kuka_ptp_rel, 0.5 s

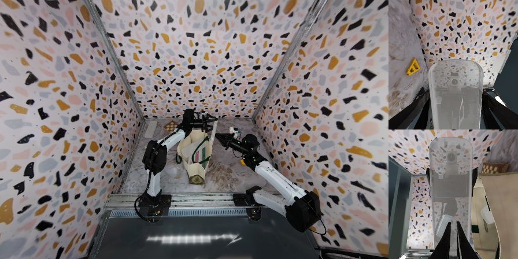R joints 23 60 42 16 -32 91, 291 -85 320, 58 82 -3, -3 -1 -100, 11. L joints -30 113 91 20 60 -89, 388 -84 322, 1 -100 -1, 1 -1 100, 74. Camera -131 66 885, 64 -2 -77, -1 -100 1

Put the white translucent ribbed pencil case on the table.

R: PTP_REL {A1 7.86, A2 -4.14, A3 -1.43, A4 -2.33, A5 19.05, A6 -0.10}
R: GRIP(91.6)
L: GRIP(70.3)
